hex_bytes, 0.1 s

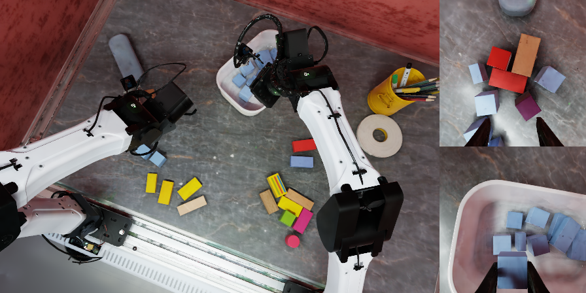R 106 692 325, -33 86 39, 61 -12 78, 28. L -163 707 224, -18 91 37, 89 -1 45, 47. Camera 786, 1 97 22, 100 -1 0

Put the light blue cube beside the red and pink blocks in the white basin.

81D7F681D7E97FE817D0D7ED7DB82A8128047F17AF
